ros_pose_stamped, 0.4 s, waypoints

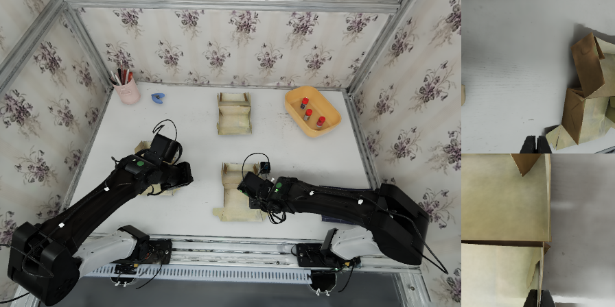R 178 -90 43, 38 5 -92, 1 -100 -5, 2. L 211 149 110, 28 -40 -87, 9 -89 44, 0. Camera -118 15 832, 51 0 -86, 2 -100 1
right_pose: {position: {x: 0.1783, y: -0.0901, z: 0.0430}, orientation: {x: -0.981, y: -0.002, z: -0.195, w: 0.025}}
right_gripper: {position: 0.0018}
left_pose: {position: {x: 0.2113, y: 0.1489, z: 0.1104}, orientation: {x: 0.964, y: 0.076, z: 0.128, w: 0.220}}
left_gripper: {position: 0.0000}

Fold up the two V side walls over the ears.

right_pose: {position: {x: 0.1783, y: -0.0901, z: 0.0430}, orientation: {x: -0.981, y: -0.001, z: -0.195, w: 0.025}}
right_gripper: {position: 0.0256}
left_pose: {position: {x: 0.2094, y: 0.1610, z: 0.1124}, orientation: {x: 0.966, y: 0.081, z: 0.130, w: 0.210}}
